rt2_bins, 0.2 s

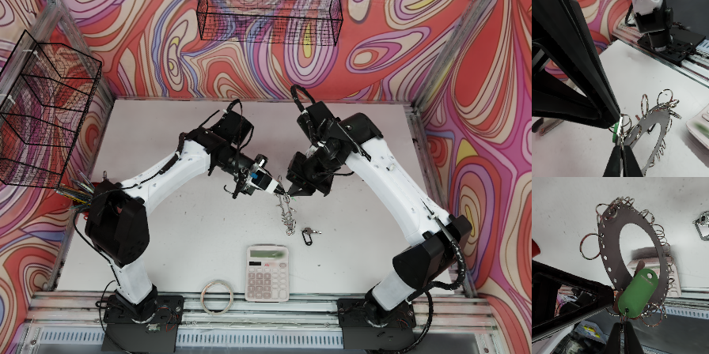R 236 -72 245, -7 44 -89, -36 -85 -39, 2. L 251 -41 219, -33 -84 -44, -74 52 -42, 1. Camera -123 -5 932, 50 0 -87, 1 -100 1

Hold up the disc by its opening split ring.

0 128 128 128 128 128 127 255 128 128 127 128 130 127 255
